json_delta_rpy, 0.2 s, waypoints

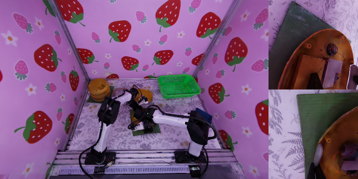R 177 -14 52, 3 2 -100, 99 12 4, 3. L 318 9 39, -30 -58 -76, -75 -34 56, 0. Camera -118 77 874, 64 -1 -77, -1 -100 0

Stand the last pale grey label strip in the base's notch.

{"right": {"position": {"x": 0.2, "y": 0.1, "z": -6.7}, "rotation": {"roll": -0.5, "pitch": 0.8, "yaw": -1.1}, "grip": 0.00}, "left": {"position": {"x": -2.1, "y": 0.0, "z": -3.9}, "rotation": {"roll": 0.8, "pitch": 0.5, "yaw": 0.3}}}
